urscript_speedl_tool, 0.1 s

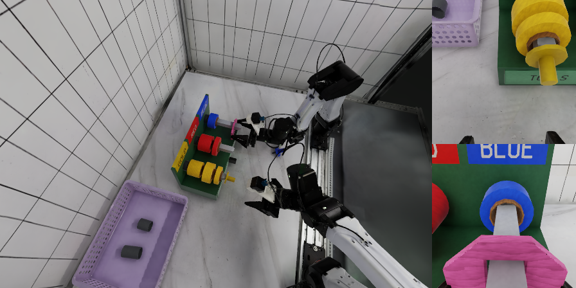R 81 689 473, -95 7 30, 30 1 95, 75. L 110 648 183, -77 59 25, 31 0 95, 49. Camera 798, 0 86 50, 100 1 0

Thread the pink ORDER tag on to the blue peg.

speedl(in_tool([0.000, 0.000, 0.000, 0.00, 0.00, 0.00]), a=5) # right
rq_move(146) # right
speedl(in_tool([0.000, 0.000, 0.000, 0.00, 0.00, 0.00]), a=5) # left
rq_move(118) # left
